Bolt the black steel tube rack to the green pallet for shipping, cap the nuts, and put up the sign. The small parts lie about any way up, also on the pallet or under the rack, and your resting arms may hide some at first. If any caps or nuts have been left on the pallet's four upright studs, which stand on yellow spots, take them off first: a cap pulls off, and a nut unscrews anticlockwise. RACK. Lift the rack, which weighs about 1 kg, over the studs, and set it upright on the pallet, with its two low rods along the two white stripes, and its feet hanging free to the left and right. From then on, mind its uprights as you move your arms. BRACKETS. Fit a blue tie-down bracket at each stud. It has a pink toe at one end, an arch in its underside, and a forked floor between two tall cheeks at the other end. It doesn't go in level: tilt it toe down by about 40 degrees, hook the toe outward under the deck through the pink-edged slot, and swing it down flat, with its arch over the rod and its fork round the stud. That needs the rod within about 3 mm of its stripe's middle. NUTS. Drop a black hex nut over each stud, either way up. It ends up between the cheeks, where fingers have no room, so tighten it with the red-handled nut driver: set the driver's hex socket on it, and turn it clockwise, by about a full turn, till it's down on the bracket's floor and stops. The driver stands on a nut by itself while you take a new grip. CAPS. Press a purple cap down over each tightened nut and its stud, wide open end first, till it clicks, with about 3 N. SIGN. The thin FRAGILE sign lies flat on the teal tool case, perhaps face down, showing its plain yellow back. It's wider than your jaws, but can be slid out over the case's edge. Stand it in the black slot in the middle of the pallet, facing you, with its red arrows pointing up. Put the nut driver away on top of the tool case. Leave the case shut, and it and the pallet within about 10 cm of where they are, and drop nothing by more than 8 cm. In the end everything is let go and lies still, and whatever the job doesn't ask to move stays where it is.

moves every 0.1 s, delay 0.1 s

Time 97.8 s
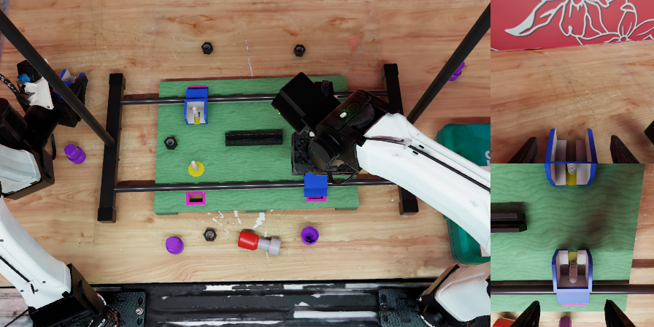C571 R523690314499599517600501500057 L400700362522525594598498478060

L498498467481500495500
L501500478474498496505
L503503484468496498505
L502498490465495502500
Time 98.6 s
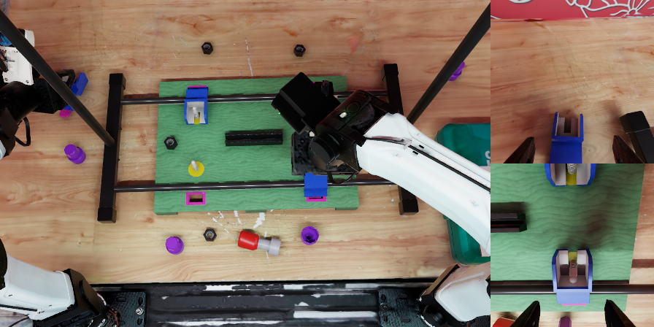C571 R523690314499599517600501500057 L401687361517565575598493484064

L506489471455502516500
L505493479457505514500
L503499483459506511500
L495509495468505507500
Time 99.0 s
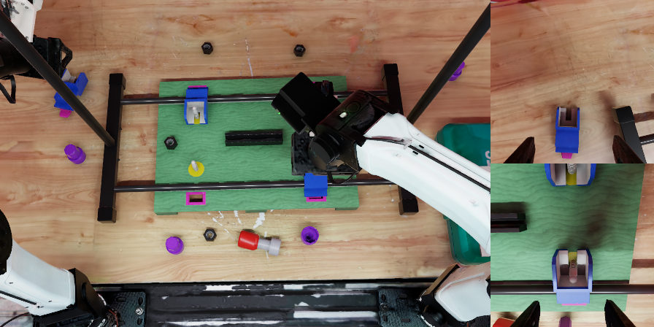C571 R523690314499599517600501500057 L404677366509585552598501480064

L489513504477504505500
L491522499484502503500
L495527495489501502500
L498520489492501502500
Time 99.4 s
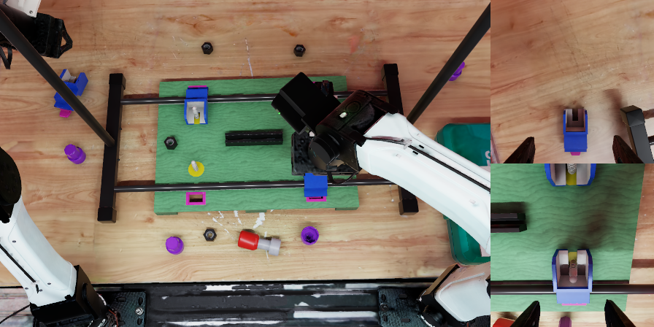C571 R523690314499599517600501500057 L402682371508592538597501477064

L497511489495500502500
L497508491496500502500
L497507491496500501500
L497505492496500501500
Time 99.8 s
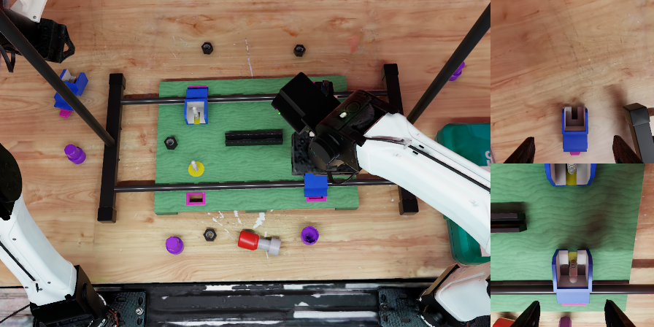C571 R523690314499599517600501500057 L402683370508593537597500477064

L498505492496500501500
L498505493496500501500
L499505493497500501500
L499504494
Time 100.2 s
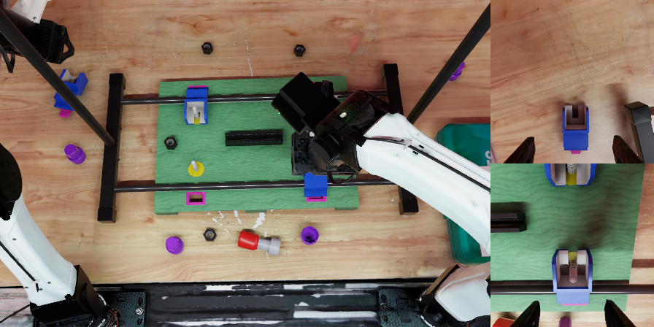C571 R523690314499599517600501500057 L401684369507593535597501477064

L500503496
hold
hold
L500498500
